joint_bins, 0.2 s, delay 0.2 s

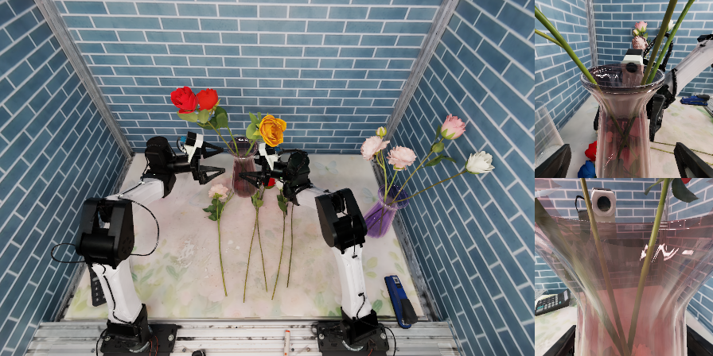R joints 20 131 87 62 -65 17, 471 17 238, 9 99 13, 100 -9 -1, 80. L joints -6 114 80 35 76 -2, 461 94 275, 15 -99 0, -99 -15 2, 91. Camera -133 -45 900, 64 -2 -77, -1 -100 2

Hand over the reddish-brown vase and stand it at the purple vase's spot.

128 128 128 128 128 128 106 120 131 134 124 120 128 255
